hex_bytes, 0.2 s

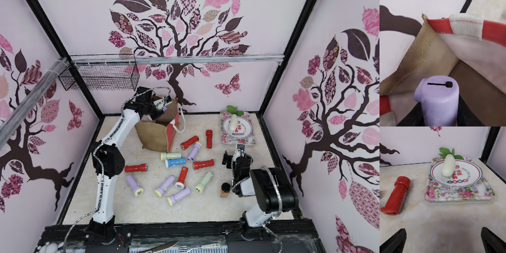R 236 824 493, 7 34 94, 100 3 -8, 93. L -174 693 705, 33 69 64, 49 45 -74, 35. Camera 913, -1 77 64, 100 1 0

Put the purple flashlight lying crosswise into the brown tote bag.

8008008008008008000005A99619895EC70B7A6FFF
